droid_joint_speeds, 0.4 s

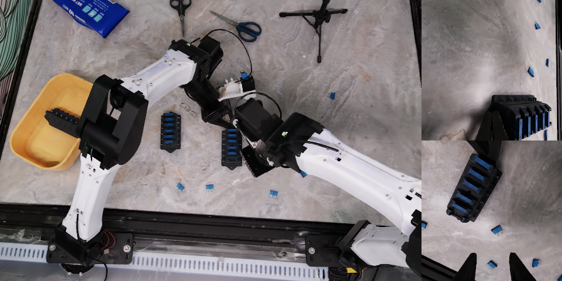R joints 47 87 59 -52 2 17, 205 -94 80, 15 9 -98, 50 -87 0, 35. L joints -32 139 105 -63 46 44, 306 -31 19, -44 -57 -69, -81 -9 58, 0. Camera -2 -5 845, 31 3 -95, 1 -100 -3

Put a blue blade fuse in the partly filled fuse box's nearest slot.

[-0.16, -0.04, -0.34, 0.41, -0.16, -0.77, 0.60, 0.00, 0.00, 0.00, 0.00, 0.00, 0.00, 1.00]
